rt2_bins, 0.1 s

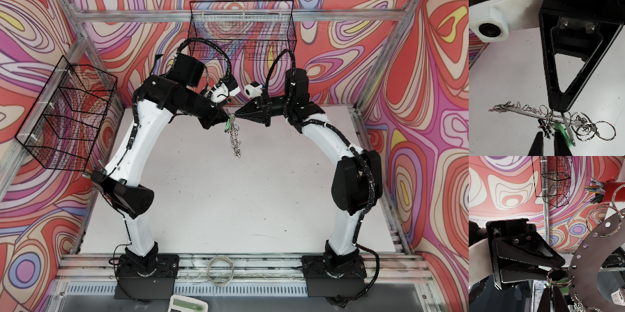R 359 0 363, -22 97 -3, -3 -4 -100, 1. L 348 43 360, 30 -60 -74, -89 -45 0, 9. Camera -184 -1 937, 56 2 -83, 1 -100 -2

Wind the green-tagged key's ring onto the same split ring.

0 128 128 128 128 128 128 255 128 128 128 128 128 128 232
